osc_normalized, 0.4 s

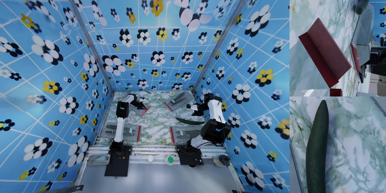R 279 -374 186, 18 28 -94, 97 -20 13, 56. L 392 73 84, -33 -88 -36, -24 -29 93, 1. Camera -135 45 915, 65 3 -76, 1 -100 -4

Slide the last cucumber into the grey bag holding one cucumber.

[0.000, 0.006, 0.003, -0.002, 0.007, 0.003, -0.16, 0.000, 0.000, 0.000, 0.000, 0.000, 0.000, 1.00]
